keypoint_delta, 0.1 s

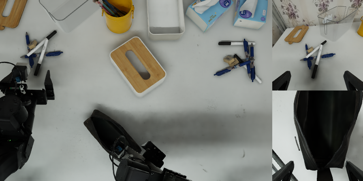R 11 810 -23, -32 91 28, 65 -1 76, 89. L -298 761 230, -5 37 93, 99 13 0, 89. Camera 868, 2 97 23, 100 -2 0

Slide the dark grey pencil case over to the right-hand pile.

R501513505499499504501500501
